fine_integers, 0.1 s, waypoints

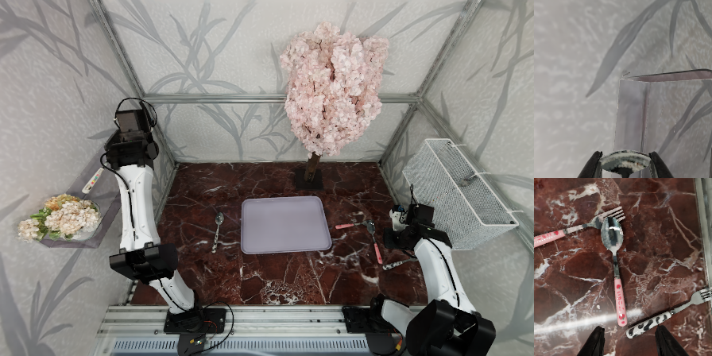R 239 -397 121, 37 -12 -92, -15 -99 7, 39. L 393 516 434, 43 81 -40, 7 -47 -88, 37. Camera -101 56 890, 64 0 -77, 0 -100 -1
23915,-39670,12077,29822,-2021,5936,3864,39317,51647,43394,-20031,1994,-4992,3694

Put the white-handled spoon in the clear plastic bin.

23246,-39030,9715,30392,-1599,5698,3894,38673,52919,42175,-20987,1010,-5534,0
